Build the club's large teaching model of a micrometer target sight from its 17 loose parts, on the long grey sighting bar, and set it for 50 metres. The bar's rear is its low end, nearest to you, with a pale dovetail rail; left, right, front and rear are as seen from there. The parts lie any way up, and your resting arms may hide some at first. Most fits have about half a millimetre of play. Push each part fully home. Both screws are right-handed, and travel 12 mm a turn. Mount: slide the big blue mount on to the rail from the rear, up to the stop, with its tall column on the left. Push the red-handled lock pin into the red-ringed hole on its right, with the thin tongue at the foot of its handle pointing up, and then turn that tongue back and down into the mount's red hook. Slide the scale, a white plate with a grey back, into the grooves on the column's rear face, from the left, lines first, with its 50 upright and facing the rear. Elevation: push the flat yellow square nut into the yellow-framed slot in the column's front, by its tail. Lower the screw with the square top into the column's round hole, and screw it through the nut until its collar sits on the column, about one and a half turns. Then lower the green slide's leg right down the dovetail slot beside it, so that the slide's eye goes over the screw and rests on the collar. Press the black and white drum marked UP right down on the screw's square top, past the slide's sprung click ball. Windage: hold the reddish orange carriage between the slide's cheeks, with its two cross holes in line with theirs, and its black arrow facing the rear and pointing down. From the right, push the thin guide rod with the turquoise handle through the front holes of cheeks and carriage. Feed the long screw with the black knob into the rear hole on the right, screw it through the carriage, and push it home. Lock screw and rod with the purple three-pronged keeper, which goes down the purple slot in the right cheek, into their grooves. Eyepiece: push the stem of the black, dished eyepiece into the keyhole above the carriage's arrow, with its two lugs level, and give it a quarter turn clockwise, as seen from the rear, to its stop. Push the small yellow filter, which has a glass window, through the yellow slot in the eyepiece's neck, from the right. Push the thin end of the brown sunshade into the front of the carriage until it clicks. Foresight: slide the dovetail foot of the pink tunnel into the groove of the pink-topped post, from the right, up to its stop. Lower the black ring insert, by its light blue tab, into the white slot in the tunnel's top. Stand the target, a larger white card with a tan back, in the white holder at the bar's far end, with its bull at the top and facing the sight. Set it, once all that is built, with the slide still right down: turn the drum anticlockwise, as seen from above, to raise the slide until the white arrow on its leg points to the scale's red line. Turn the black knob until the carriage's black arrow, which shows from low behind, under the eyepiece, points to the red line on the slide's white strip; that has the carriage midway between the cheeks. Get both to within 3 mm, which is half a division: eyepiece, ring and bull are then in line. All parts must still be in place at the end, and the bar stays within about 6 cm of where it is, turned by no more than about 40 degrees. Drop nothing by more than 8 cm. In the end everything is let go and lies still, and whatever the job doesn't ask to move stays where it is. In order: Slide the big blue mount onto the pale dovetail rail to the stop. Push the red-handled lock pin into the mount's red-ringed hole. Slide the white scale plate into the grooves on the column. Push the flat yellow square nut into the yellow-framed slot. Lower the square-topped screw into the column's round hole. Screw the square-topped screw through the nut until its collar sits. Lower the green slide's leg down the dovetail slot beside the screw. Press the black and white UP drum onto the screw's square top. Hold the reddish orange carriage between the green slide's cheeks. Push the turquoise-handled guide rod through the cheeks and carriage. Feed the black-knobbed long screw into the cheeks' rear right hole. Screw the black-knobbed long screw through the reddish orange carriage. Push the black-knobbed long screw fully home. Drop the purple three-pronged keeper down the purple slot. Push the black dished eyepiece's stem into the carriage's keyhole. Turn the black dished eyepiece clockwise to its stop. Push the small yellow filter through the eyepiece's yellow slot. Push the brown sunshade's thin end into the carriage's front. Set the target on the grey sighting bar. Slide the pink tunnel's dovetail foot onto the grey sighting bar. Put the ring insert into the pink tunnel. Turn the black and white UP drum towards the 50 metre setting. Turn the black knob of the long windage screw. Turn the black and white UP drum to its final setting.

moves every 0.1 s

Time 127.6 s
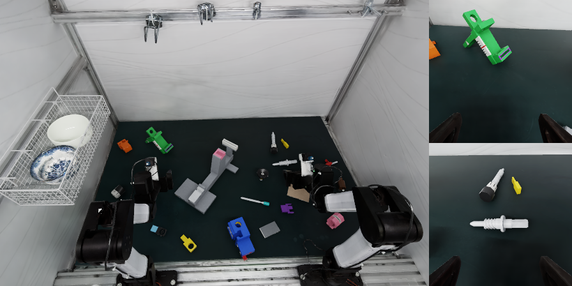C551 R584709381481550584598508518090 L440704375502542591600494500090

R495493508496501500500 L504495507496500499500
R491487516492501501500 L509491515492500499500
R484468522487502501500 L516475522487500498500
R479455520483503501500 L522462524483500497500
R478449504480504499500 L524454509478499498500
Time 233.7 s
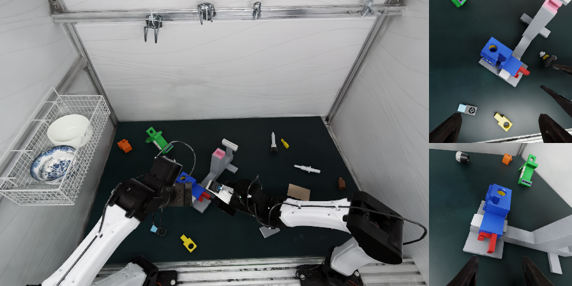C551 R499691344431551552542469586049 L467668333513585552599488496090

R541552486483498472507
R539545485484497474505
R539540483484496475506
R541539481483496475500
R544538478482496474507
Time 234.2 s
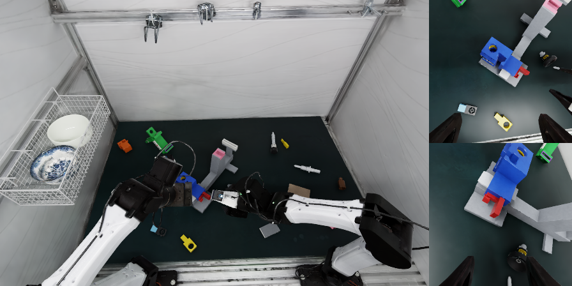C551 R508697341443568546522459588058 L467668333513585552599488496090

R546537476481496474505
R547535474480495474507
R549534472480495474505
R550532469479495475507
R552530466479495475505
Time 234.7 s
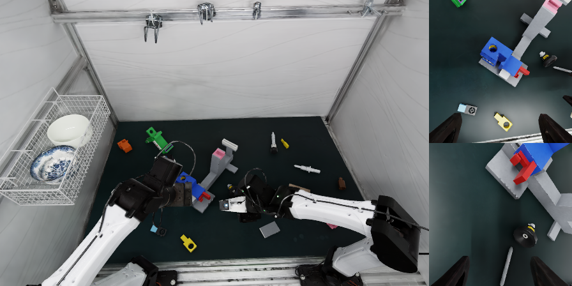C551 R521701336461585535492459591070 L467668333513585552599488496090

R553526465478496475506
R553524464477496475500
R554522462476496476500
R553521461476497477500
R545520465478501481500
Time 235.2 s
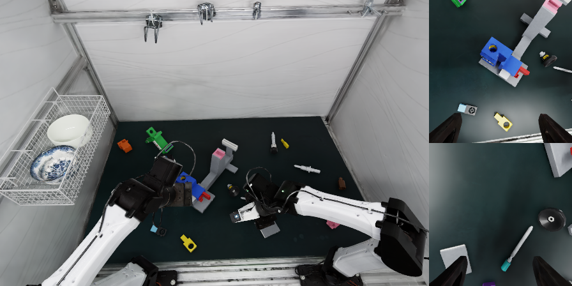C551 R534703329478595522467472590074 L467668333513585552599488496090

R540519467479502483500
R537518469479504485500
R536517470480505486500
R533516471481507487500
R528515474483509489500
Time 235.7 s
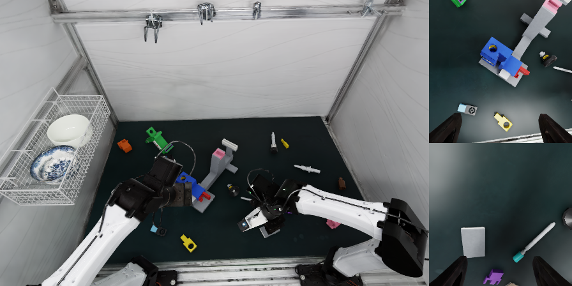C551 R541704325488598514454482587074 L467668333513585552599488496090

R525516476483511490500
R523518478484512490500
R523520478484512490500
R524522477483512490500
R525524477483513490500
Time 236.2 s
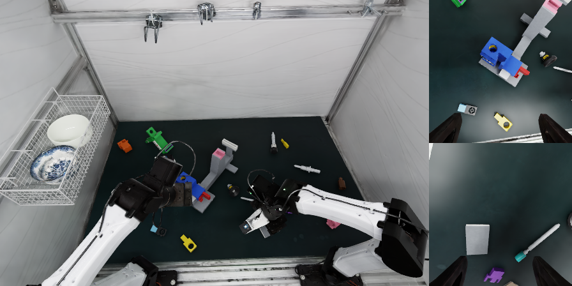C551 R542704324490599512450484585074 L467668333513585552599488496090

R524524477483513490500
R524524476483514490500
R524524476483514490500
R524523476483515490500
R524523476483515490500
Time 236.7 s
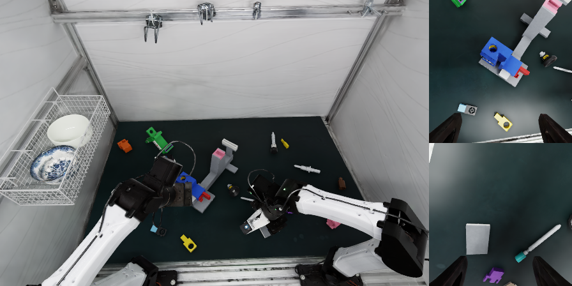C551 R542705324490599511449485585074 L467668333513585552599488496090

R524523477483515490500
R521519479486514491500
R515510484490513493500
R508503490494511496500
R504501495497509498500
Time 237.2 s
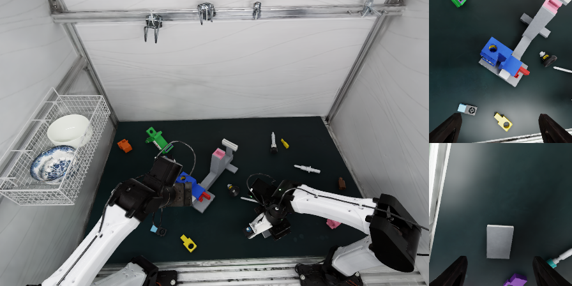C551 R547710319499600500455500589074 L467668333513585552599488496090

R502500498499506499500
R500499501500504500500
hold
hold
R499499502
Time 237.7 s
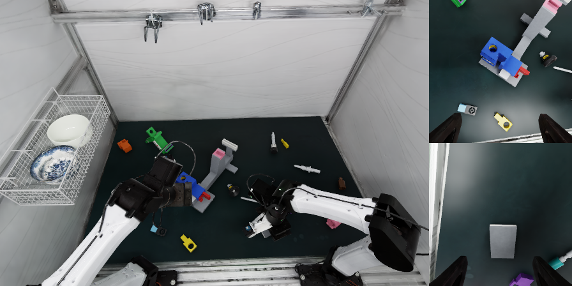C551 R548710318500600498460502592074 L467668333513585552599488496090

R499499502
R499499501
R499499501
R498499501
R498499501
R498504501
R498508501
R497512501501499500500
R498515500
R499517500
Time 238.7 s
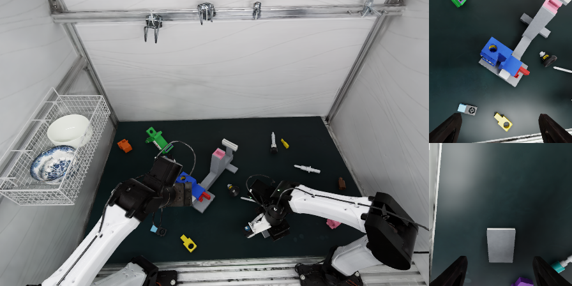C551 R548713319500600498460502592074 L467668333513585552599488496090

R499517501502499500500
R499513501
R499511501
R499511501
R500512500
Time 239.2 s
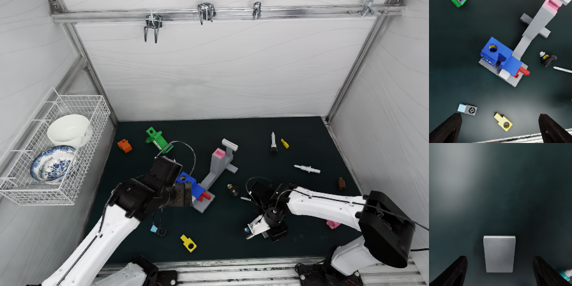C551 R547716319499600499460501592074 L467668333513585552599488496090

R500513500
R500513500
R500511500
R501508499
R500505499
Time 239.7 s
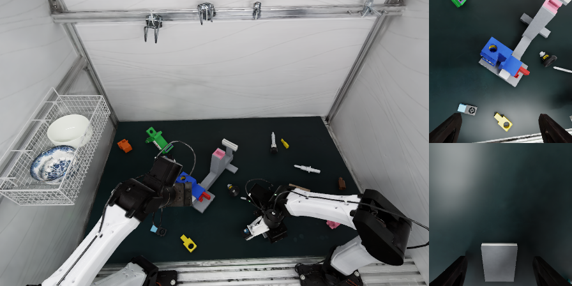C551 R547719319499600499460501592074 L467668333513585552599488496090

R501504499
R501504499
R501504499
R501504499
R501503499
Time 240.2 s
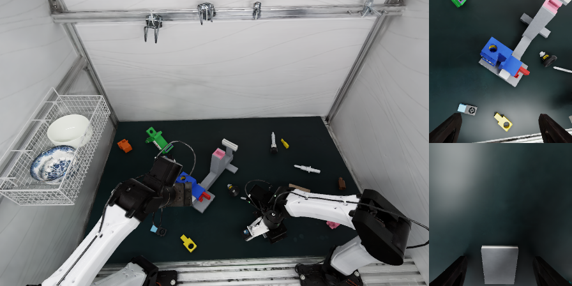C551 R547720319499600499460500591074 L467668333513585552599488496090

R501502500
hold
hold
R500500500500500500460
R500500500500500500460
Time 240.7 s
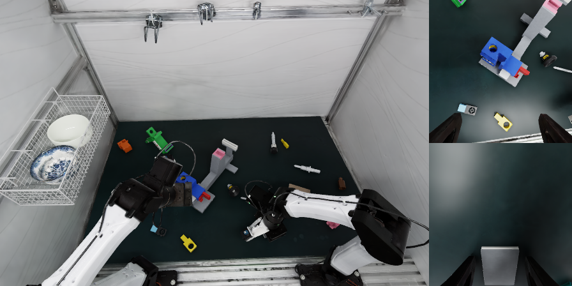C551 R547720319500600500459500591056 L467668333513585552599488496090

R500500500500500500470
R501500500500500500487
R500500500499500500488
R500500500499500500488
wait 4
R500488500 L504501499499504499500
R499476500500500500490 L509502499497507499500
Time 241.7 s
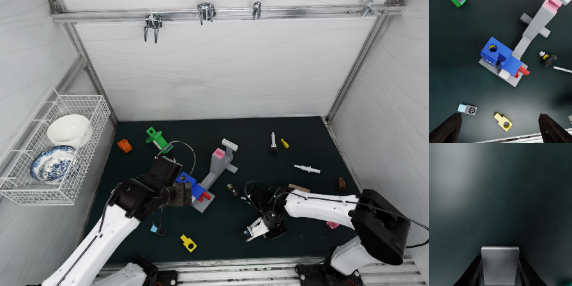C551 R547720319500600500459500591039 L467668333513585552599488495090

R495462502503499502490 L514503498495512498488
R492452504506498503490 L518503497494515497488
R492451504507498504490 L518501496494516497494
R493451502511494503490 L520499494494518495492
R495452502514492502490 L522498493494520495492
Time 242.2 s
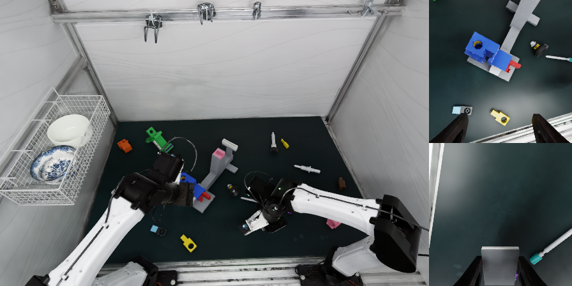C551 R544706321496600505457494590039 L471670333521587544598485483076

R498460501513492502490 L519498492495518495495
R501458503516491502490 L521498491494520494491
R505456503519489502490 L523497491494522493491
R507454503522485502490 L526495491494524491487
R509452504523484502490 L528494490494526489491
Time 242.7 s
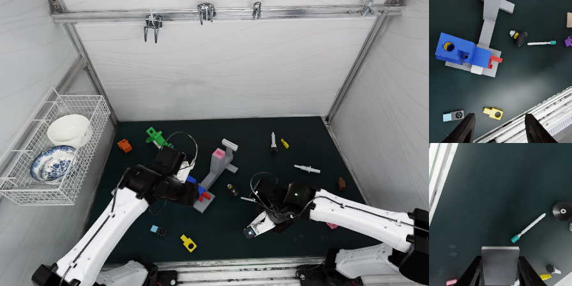C551 R544691320491597523445475580039 L479670332536588530590477462057

R511457505524484501490 L527492489494526488487
R512461506524484499490 L528491489495526486491
R510465507524484498490 L528489489496525485487
R510469508524484497490 L527489489497525485491
R506474509524484496490 L526488490497523485494
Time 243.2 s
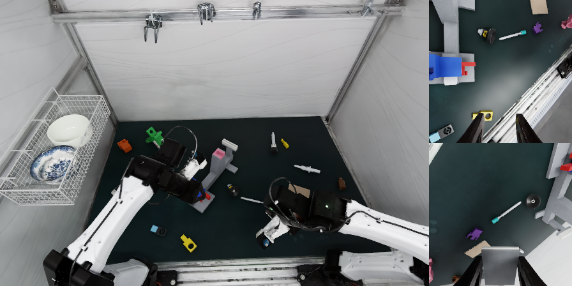C551 R547679320484589543432459560039 L486668331552584515575464444038

R502478511525484496490 L524488491498521485500
R492481513525484497490 L522489491498518486500
R484481515526484498490 L521489491499517486500
R469483516526484499490 L522490492499516486500
R459484516526485500490 L524492492499516487500
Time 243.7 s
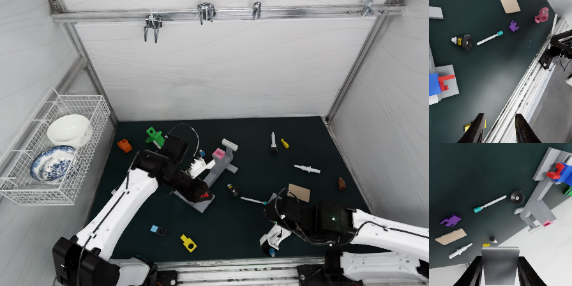C551 R543676322478577560417453529039 L493667329564577501556454431037

R466485514520490502490 L519492494499512489500
R464488513518492503490 L519494495499510490500
R461489511517493505490 L520496495500509491500
R459492508516493505490 L520498495500508492500
R458494506514493506490 L517498495499507493500
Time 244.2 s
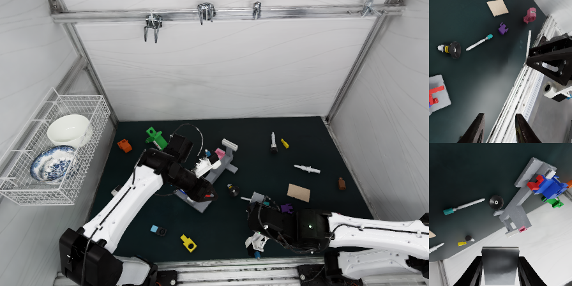C551 R529678323471568568412453510039 L498667330569573496548451427037

R459493505513494507490 L511499495499505494500
R458493503513495508490 L508499495498504495500
R460495501512496508490 L507499494498504496500
R471492502510497507490 L507500494498504496500
R476490502509498508490 L507500494498504496500
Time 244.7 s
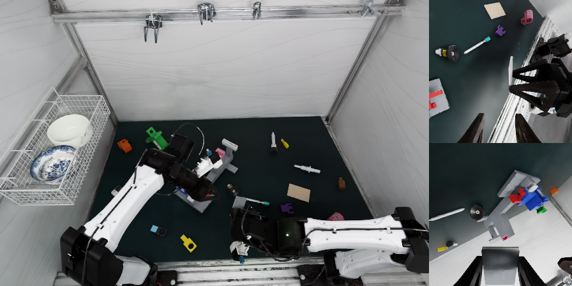C551 R517682322465562570412452499039 L499666330570571496546451426037

R479489502508499508490 L506500494498504497500
R478491500508499507490 L504501496498503498500
R481493500507499506490 L502501497
R484490500507499507490
R486487500507500507490
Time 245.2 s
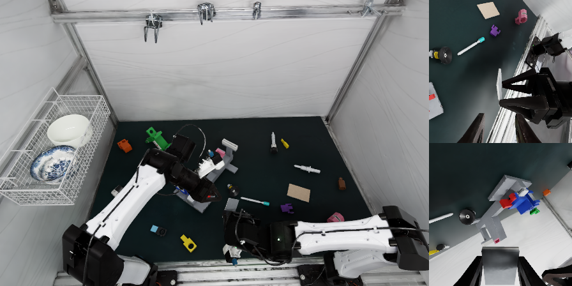C551 R510684321461558572414450494039 L501666329572569492542448426037

R487487500506500507490
R487489500506500506490
R487488500506500506490
R488487500506500506490
R491486501505500506490
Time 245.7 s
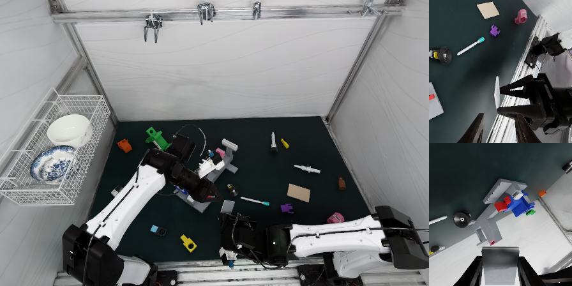C551 R507685320460556572414450491039 L501666329572569492542448426037

R493485502505501507490
R495484502505501507490
R496485502504501506490
R497487502504501505490
R498488502503501505490
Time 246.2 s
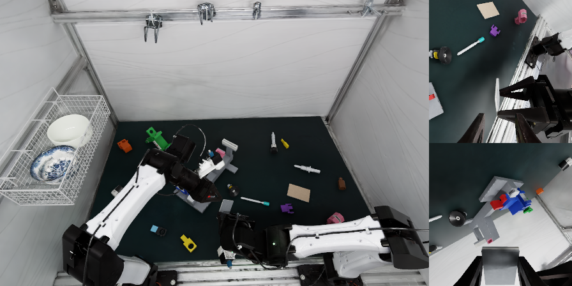C551 R506683320458553574415448489039 L501666329572569492542448426037

R499490501502501504490
R500493501501501503490
R501495500
R501497500
hold
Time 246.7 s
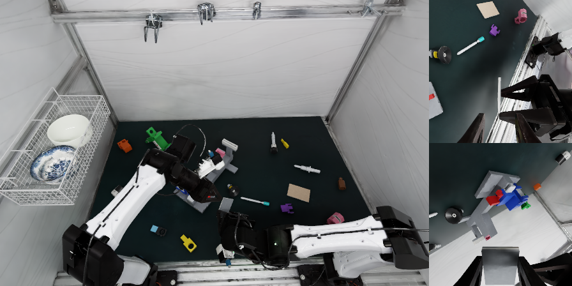C551 R506681321457550575417445489039 L500667328572569492542448426037

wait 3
L502502501
L504505501
L506507501
L508507503
L509506505
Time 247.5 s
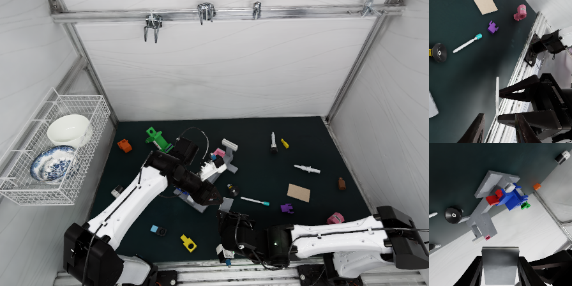C551 R506681321457550575417445489039 L502669327571569490541447426037

L510506507503498500500
L510507507503497500500
L509507507502497500500
L506504508502497499500
L506502508503498499500
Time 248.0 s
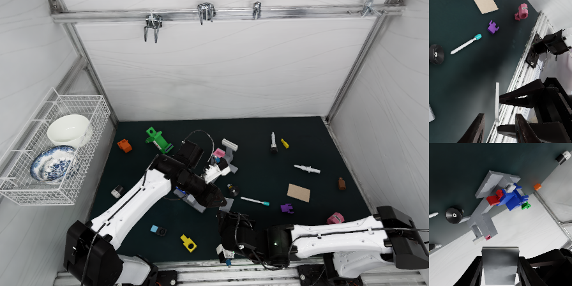C551 R506681321457551575417446489039 L505672327571570491542447426037

L507503507502498499500
L507503506
L507505506
L507505507
L506505507
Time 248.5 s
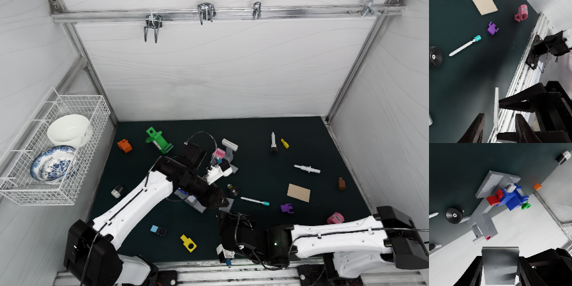C551 R506681321457551575417446490039 L507673327572569491542447426037

L504503507
L503502507
L503502507
L502502506
L502502506
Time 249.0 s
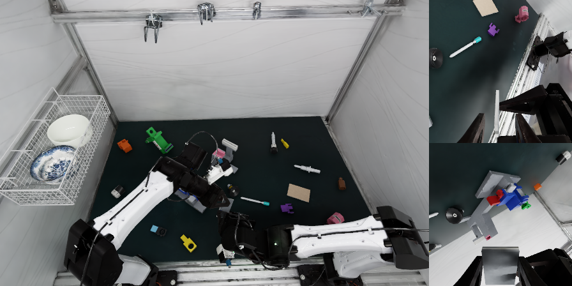C551 R506681321457551575417446490039 L507673327572569492542448426037

L502502505
L501502504
L501501502
hold
hold
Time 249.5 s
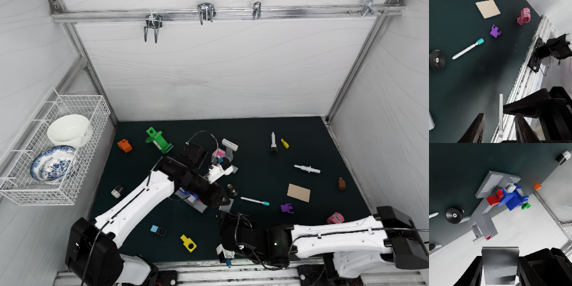C551 R506681321457551575417446490039 L508674329572569493543448426037

hold
hold
L500500499500500500464
L500500500500500500464
L500500500500500500486
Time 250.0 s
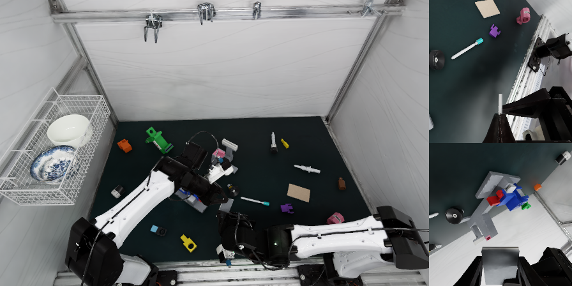C551 R506681321457551575417446490039 L508674328572569493543448426004

hold
hold
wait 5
R499500500501500500531
R499500500501500500531
R500500500501500500521
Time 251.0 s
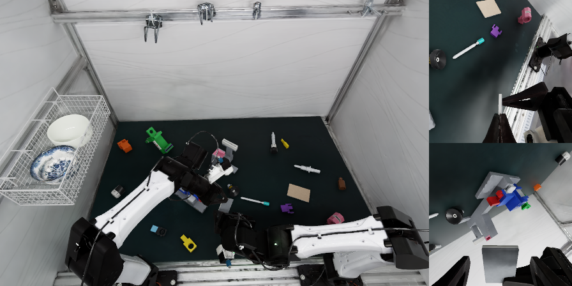C551 R506681320457551575417445489068 L508674329571570493543449426004

hold
hold
hold
R502497497
R505493493
R509489487 L493493501
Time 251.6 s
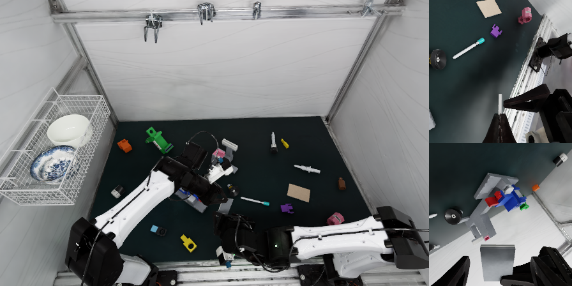C551 R505680319456550574417446488068 L507674329571570493543449426004

R513486484 L486487502500499499498
R518481481497503504500 L479481506499496500498
R521479479495504507500 L475475511498493501498
R519486489490507510500 L471473516497489502498
R516496500487510512500 L467476518494487504498
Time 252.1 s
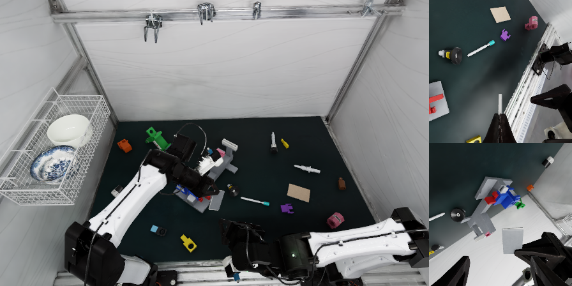C551 R510675311452551572420440489068 L501669333571571499550449431004

R511502507488510509500 L473485512493489505498
R507507508486509511500 L471492512491488507498
R505508509483509513500 L468496513489485509498
R504509511481510516500 L462496519488481510498
R502511511480511517500 L459496521487479511498
